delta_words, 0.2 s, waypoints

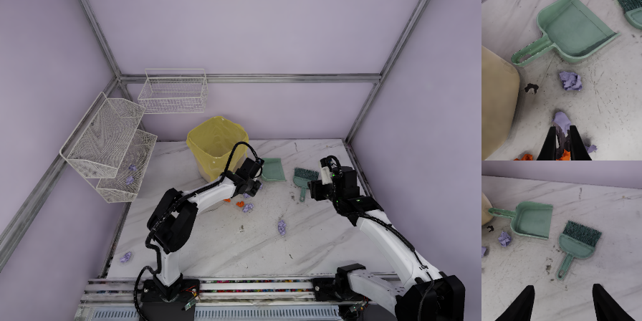R 300 713 462, -13 65 75, 98 0 18, 58. L 48 801 517, 25 81 53, 82 11 -56, 10. Camera 904, 0 78 63, 100 0 0

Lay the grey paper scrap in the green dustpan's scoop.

R right 4 down 3 near 6 tipaway 0 open 1 L right 30 up 10 away 38 tipaway 3 ccw 3 tipright 1 close 5
